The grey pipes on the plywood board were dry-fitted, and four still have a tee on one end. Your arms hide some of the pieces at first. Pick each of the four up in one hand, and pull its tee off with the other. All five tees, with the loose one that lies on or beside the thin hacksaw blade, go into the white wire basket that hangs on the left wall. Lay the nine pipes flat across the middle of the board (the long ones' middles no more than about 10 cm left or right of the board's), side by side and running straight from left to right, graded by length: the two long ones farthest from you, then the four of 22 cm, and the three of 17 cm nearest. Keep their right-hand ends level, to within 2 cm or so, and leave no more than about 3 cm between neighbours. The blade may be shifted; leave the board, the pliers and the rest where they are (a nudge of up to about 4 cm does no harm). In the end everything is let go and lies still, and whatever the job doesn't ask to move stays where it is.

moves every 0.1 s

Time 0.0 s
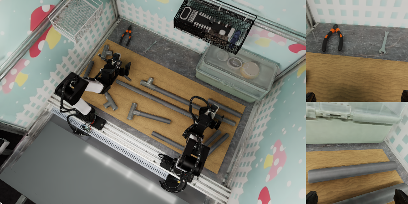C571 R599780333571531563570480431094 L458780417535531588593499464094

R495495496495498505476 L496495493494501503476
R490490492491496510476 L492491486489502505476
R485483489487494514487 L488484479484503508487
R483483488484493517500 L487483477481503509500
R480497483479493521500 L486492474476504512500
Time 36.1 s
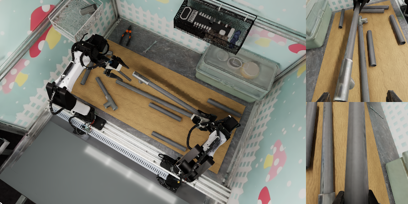C571 R568770329452545575549442566027 L469733371582548469455522414060

R499503500
R500503500
R500503500
R501502500
hold
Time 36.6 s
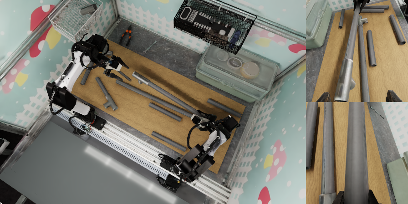C571 R568770329451545575549443566027 L469734371582548469455522414060

hold
hold
hold
R496498500499500500490 L505503500496500499500
R492495500497500501490 L510507500491499498500
R488491501496500502490 L510507502487499498500
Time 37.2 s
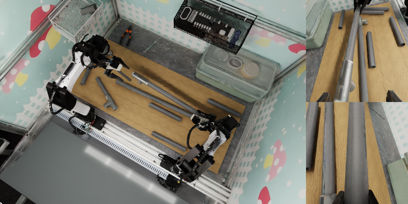C571 R567770330450545574549444567027 L469735370583546468455519413060

R487489500496500502490 L508505505486500497500
R489488500496501501490 L506502507487500497500
R494492499496501500490 L504501505490501498500
R495494499496501500490 L503498503493501498500
R495495499496501499490 L504497502495501498500
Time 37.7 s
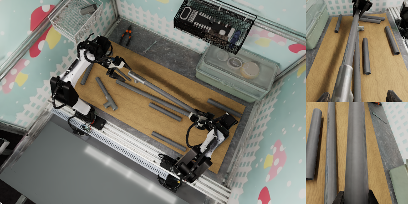C571 R563767330447545572549447569027 L472737371583540462455508411060

R494494499495501499490 L505498503496501498500
R493493499495501499490 L506499503496501499500
R495493499496502498490 L506499502496501499500
R498496499497502498490 L504499503497501499500
R500499498497502497490 L504498502
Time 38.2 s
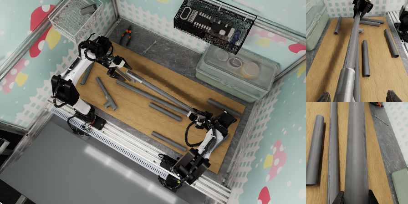C571 R560765330446546571550449571027 L472737371584538460455505411060

R501500499498502497490 L503498502
R501500499498502497490 L503498502
R502500499498502497490 L503498502
R502500499499501497490 L502498501
hold
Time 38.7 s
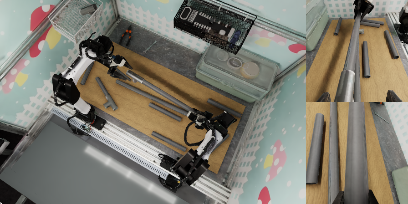C571 R560765330448548571550450571027 L473737372584537460455504411060

hold
hold
hold
hold
hold
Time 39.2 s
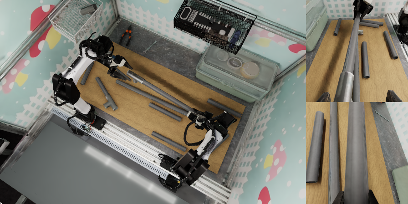C571 R561765330448549570550450571027 L473736372584537459455504411060

R504503502505500499490 L496499503506498500500
R508505503509499499490 L492498505510496500500
R510507503510499499490 L490497506512495500500
R508509503511498501490 L490499504512497501500
R506509503511497502490 L492503504509498503500
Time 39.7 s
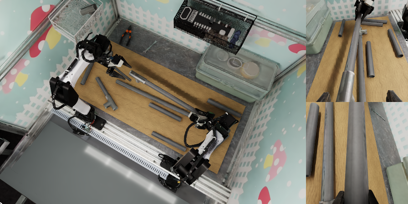C571 R564766331451547573547444568027 L472734372585537463456513411060

R504507503512497503490 L494508505507500504500
R503506503512497503490 L494507505508501504500
R503505502512497504490 L494506505508501504500
R502504502510497504490 L494506505507501504500
R500503501508497504490 L494506504505500504500
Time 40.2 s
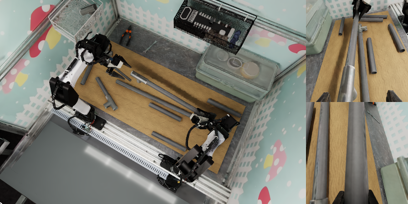C571 R567768332451541577545436563027 L471734372584540464454519413060

R497502500506497504490 L495507504503499504500
R496502499505497505490 L495506504502499503500
R495503498503498506490 L495506505502498503500
R496504498503498506490 L496505504501499503500
R496503498502499506490 L498504502
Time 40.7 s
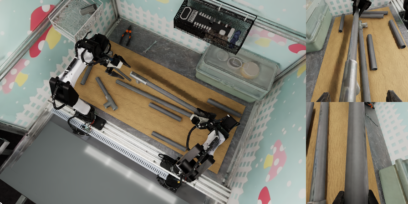C571 R567769332449537577545435561027 L470735373583543465454519414060

R497501499502499504490 L499502501
R498499500
hold
hold
hold
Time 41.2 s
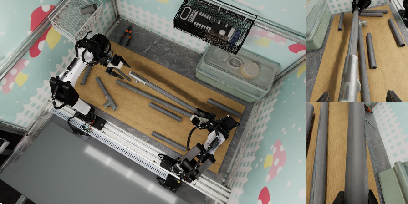C571 R566769332447534578546435560027 L470736373583544465453519414060

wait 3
L502504504502500500500
L503509509503501500500
L504513512504501500500
L504516513504502501500
L507513504504502501500
L509510495503502501500
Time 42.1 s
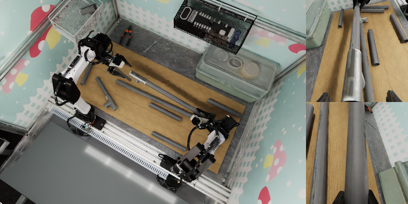C571 R566769332447534578547435560027 L471740377582546465452520415060

L513509491
L515510489
L515508491
L514506493
L512505494
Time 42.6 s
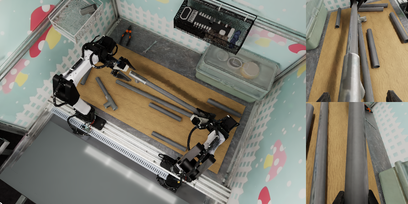C571 R566769332447534578547435560027 L476743374581546463450520416060

L511505495
L509504496
L508503496
L506501496501500499460
L504500496501500499460
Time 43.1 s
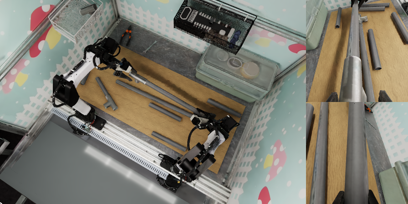C571 R566769332447534578547435560027 L479745373581547464451520415032

L502500496501500499460
L501500495501500499480
L501500495501500499492
L501500495
L501499496
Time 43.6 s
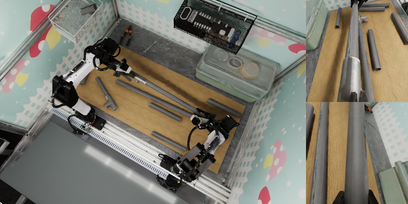C571 R566769332447534578547435560027 L479745372581546464451520415000

L501499498
R501501499
R501501499499501499490 L500500500
R504503499498501498490 L498500502499499501500
R506504500498502497490 L497500504499498501500
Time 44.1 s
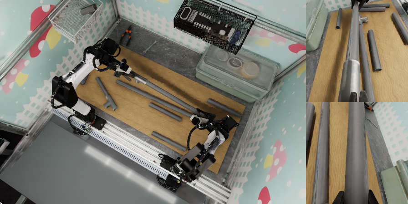C571 R566770332448536577547436561027 L479745372581546465451521415000

R513506500497504494490 L494499509498496503500
R519508500497506492490 L492498513498494504500
R525511499496508489490 L491499517498493506500
R529512499495509488490 L491500518497492507500
R531513499494509487490 L491501517496492508500
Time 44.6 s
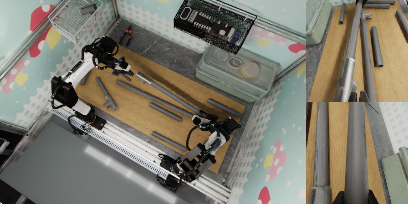C571 R572774330457545578547437562027 L477744375581549469455519412000

R532513498494509487490 L490504517495492508500
R534512498494509487490 L489504517495492509500
R536510498495510486490 L488504517496492509500
R520503512496505489490 L483493519502492505500
R505497526498501492490 L477483520507492502500
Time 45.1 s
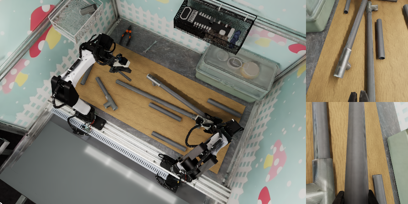C571 R580780328469556577548439563027 L474744380580554474462513409000

R491493537498499495490 L476472524514489499500
R486490542499498496490 L477464525520488498500
R496490532500501495490 L485470518517492498500
R500491532501502495490 L486469521518491498500
R498491535500503495490 L485470526519489498500
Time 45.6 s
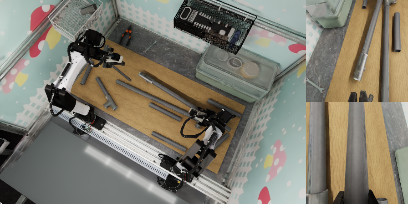C571 R570781338463560571548447570027 L466734387583556496475531408000

R493490543500502495490 L482465530522487499500
R488490546500500495490 L481458531526486499500
R488491546500501495490 L481455531527486501500
R490491545500502495490 L480457532527486502500
R490491546499503495490 L479457534527486503500
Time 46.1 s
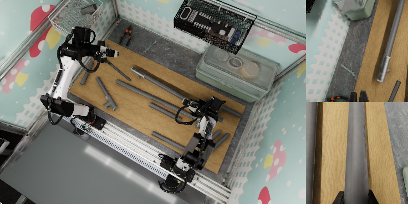C571 R559781351457563564548455576027 L459721395582552524488556418000

R489491546499503495490 L478457534527486503500
R489491546498503496490 L478456534528486504500
R488492545498503497490 L478454533529486505500
R488493545497503498490 L477453532530486506500
R487493544497504498490 L475452533530486507500
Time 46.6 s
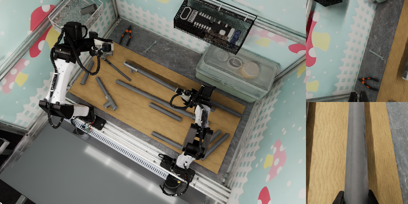C571 R549782364451566557549467581027 L453708404574546550496577436000

R486493544496503498490 L473453534530486508500
R485493544496503499490 L472453535530486509500
R486492545497503499490 L470456535529486510500
R486493544497503499490 L468457536529486511500
R485491544497501498490 L465461537527486512500
